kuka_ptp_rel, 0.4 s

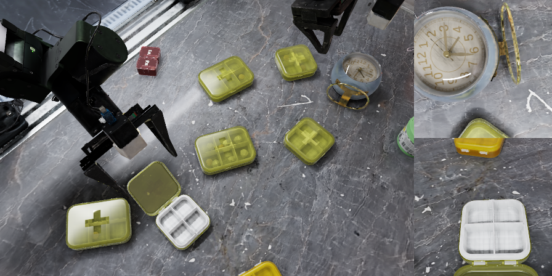R joints 52 85 24 16 44 41, 279 -133 67, 86 -3 -52, -7 -99 -7, 92. L joints -13 89 59 -38 -8 -16, 350 242 109, 41 3 -91, 7 -100 0, 49. Camera 484 -221 569, -31 34 -89, 74 67 0

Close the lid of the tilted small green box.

R: PTP_REL {A1 0.02, A2 -0.01, A3 0.03, A4 -0.07, A5 0.01, A6 0.03}
R: GRIP(93.2)
L: PTP_REL {A1 0.75, A2 -0.20, A3 -0.33, A4 0.20, A5 0.08, A6 0.31}
L: GRIP(49.6)
